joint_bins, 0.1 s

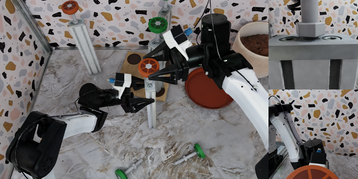R joints 20 108 101 -11 -84 -17, 354 3 380, -24 97 -4, 97 24 0, 58. L joints -22 111 53 78 63 -17, 353 9 249, 8 -98 15, -100 -8 -1, 61. Camera 0 -10 853, 51 10 -85, 6 -100 -8

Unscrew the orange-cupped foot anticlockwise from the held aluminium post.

128 128 128 128 128 128 47 128 128 128 128 128 128 55
